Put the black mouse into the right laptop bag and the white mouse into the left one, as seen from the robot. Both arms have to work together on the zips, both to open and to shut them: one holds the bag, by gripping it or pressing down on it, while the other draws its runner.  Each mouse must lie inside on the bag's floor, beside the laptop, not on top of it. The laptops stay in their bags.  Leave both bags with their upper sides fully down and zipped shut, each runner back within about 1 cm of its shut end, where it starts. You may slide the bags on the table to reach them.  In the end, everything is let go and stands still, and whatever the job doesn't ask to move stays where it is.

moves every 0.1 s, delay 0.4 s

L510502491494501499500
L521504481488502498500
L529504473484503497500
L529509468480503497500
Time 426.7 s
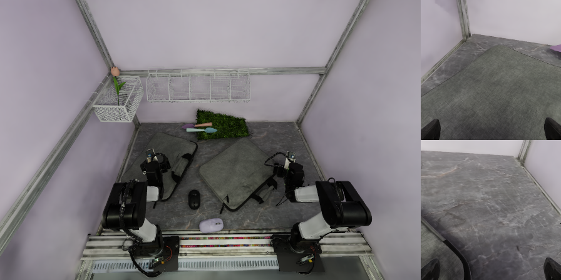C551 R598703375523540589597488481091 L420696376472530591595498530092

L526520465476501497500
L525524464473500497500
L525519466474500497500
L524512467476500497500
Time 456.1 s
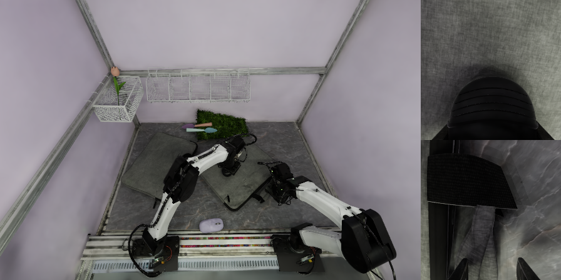C551 R571713336492596527574524437041 L520708367516597518578498437061

R497502505 L498496496
R497502504 L499496497
R498502503 L499496497
R498502502 L499496497
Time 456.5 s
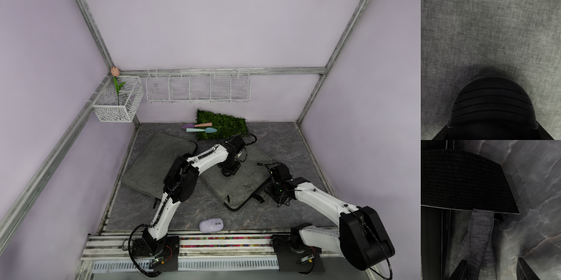C551 R571715336492596527574524437041 L520708367516597518578498438061

R498502502 L499496497
R498501501 L499496497
L499496497
L499496497
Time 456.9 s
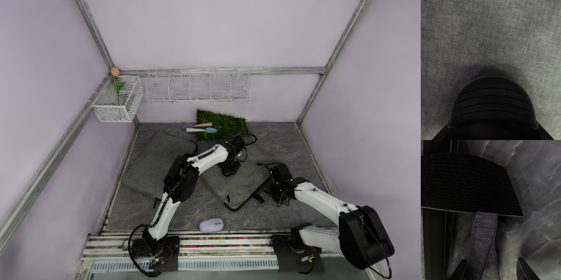C551 R571715337491596528574525437041 L520708367516597518578498438061

L499496497
L499496498
L499496499
L499496500
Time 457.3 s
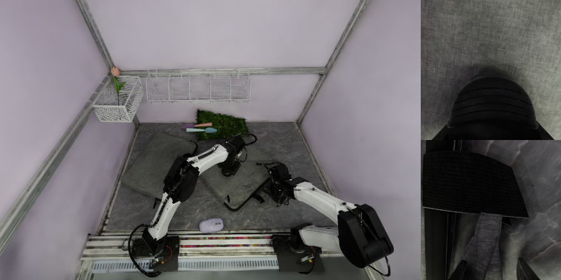C551 R570715337491596528574525438041 L520708367516597518579498438061

L499497501
L499497502
L500497502
L500497503
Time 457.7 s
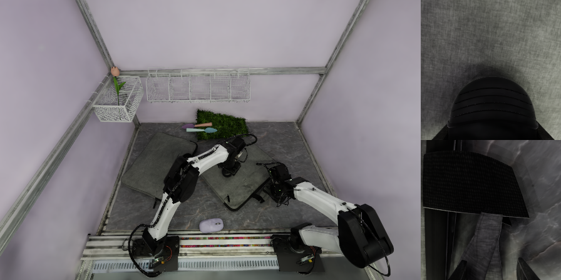C551 R570715337491596528574525438041 L520708366515597517578498438061

L500497503
L501497503
L501497503
L501497503
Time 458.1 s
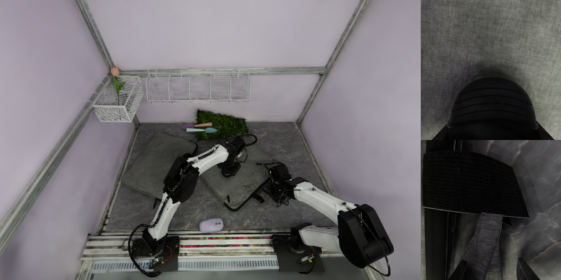C551 R570715337491596528574525438041 L520708366515597516578498438061

L501497503
L501497503
L501497503
R499500502500500500495 L502486496502501500506
R497500505500500500495 L503476490503502500500
R497499505500500500491 L507476477505503501500
R497498505501500500491 L512480467508505501500
R497495507503501501491 L513490459509505503500
R499495506502501501491 L514498461510504503500
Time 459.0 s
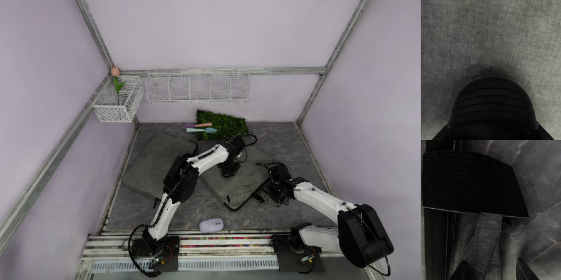C551 R570716337491596528574525438039 L519707365514598515578499438061

R500495505502501500491 L514500467511502502500
R500496504501501500491 L514498470512501501500
R501496504501501500491 L514496471513500500500
R501496504501501500491 L515494470514500499500
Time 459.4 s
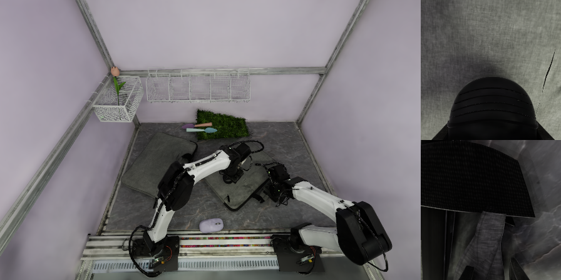C551 R569717337491596527575525438027 L521702351512598518572504431061

R500496504501501500491 L515495470513500500500
R500497504501501500495 L515495470513500500500
R500497504501501500495 L515496470513500500500
R500498503501501500495 L513497468513500500500
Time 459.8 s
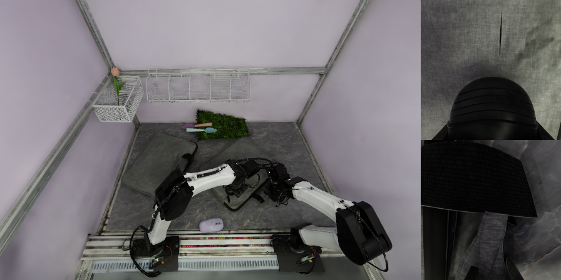C551 R569716337491596527575525438021 L524703337509597524566512426061

R499499503502501500506 L512496467512499500500
R499499503 L512495467512499500500
R501487503500501499500 L510500468512499501500
R501475503498501498500 L508506469512499502500
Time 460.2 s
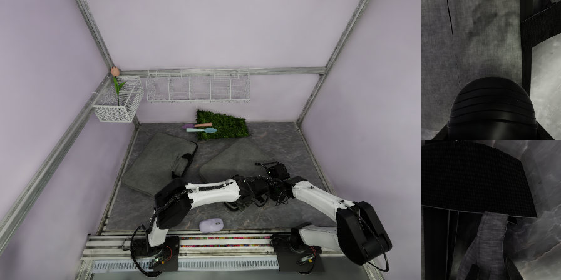C551 R569716337491596527575524438020 L528702324508594532560521423061

R501464502497501496500 L506519475511499502500
R500460502497501496500 L505533480510498502500
R500459503497501496500 L502532492508497503500
R500460503497502496500 L503523500506496501500
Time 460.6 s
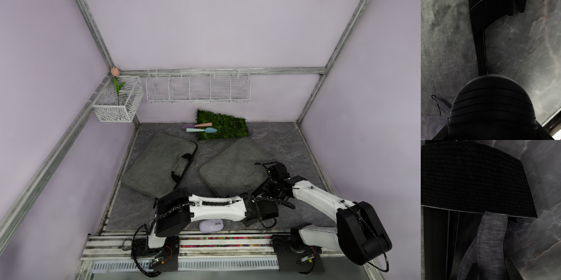C551 R569714337492596526575523438020 L532701310509592539555528422061

R499460505497502496500 L505510505505496498500
R498462505497502496500 L506506506505496498500
R497462506497502496500 L504506505505496499500
R496462506497501495500 L503506505505497499500
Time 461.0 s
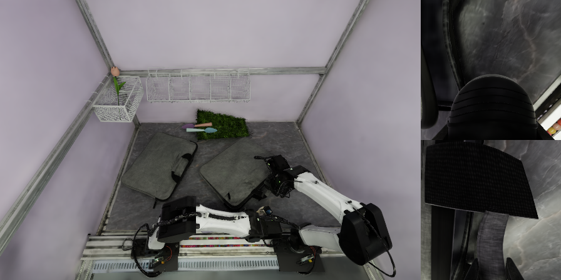C551 R569703338496598520577516438021 L532707302507590544552534422061

R498466505496501495500 L503506504504498499500
R498470505497501495500 L503505502
R497474505498501497500 L501504500
R498482504 L500503499
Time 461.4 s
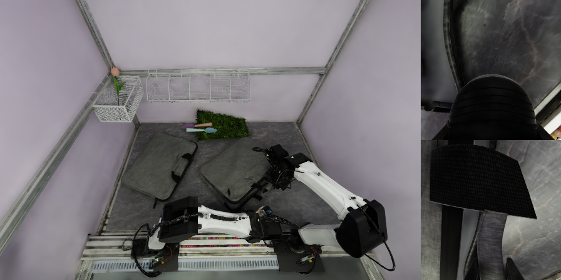C551 R567690340500599516577511437022 L533708303507589546554535424061

R497485505501501499500 L499502499
R497486506501501499500
R496486507
R496487507
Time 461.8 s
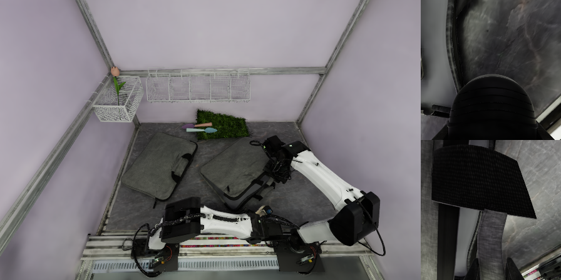C551 R566682341505599510577502437022 L534709304507587549556537426061

R496487507502501500500
R495487508
R495487508502501500500
R496490507
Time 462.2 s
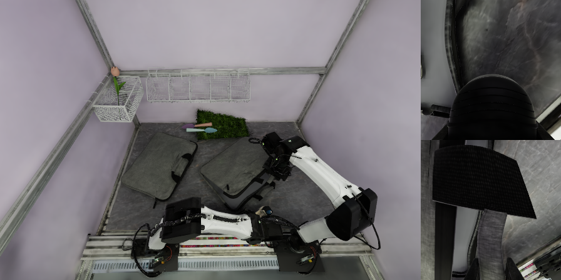C551 R566678342507599508577499437022 L534709304507587549556537426061

R497492506503501501500
R497495506504501501500
R497496506503501501500
R498496505503501501500
